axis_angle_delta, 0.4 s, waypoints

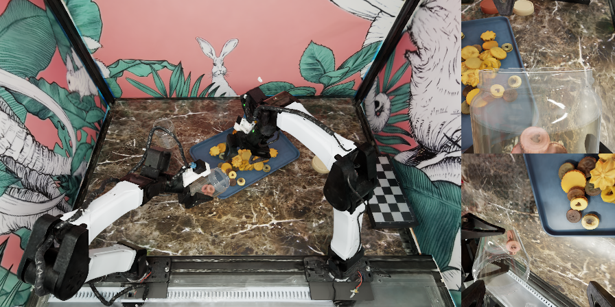R 296 -10 183, -16 50 -85, 18 -83 -52, 92. L 228 96 125, 17 -82 -54, -97 -23 4, 82. Camera -139 8 871, 55 1 -83, 0 -100 -2

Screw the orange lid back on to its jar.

right position: 3.0 -5.9 -1.5; rotation: -0.66 -0.26 0.71 7.9; gripper: 9.3
left position: 2.0 -3.3 0.3; rotation: 0.02 -0.64 0.76 2.7; gripper: 4.1
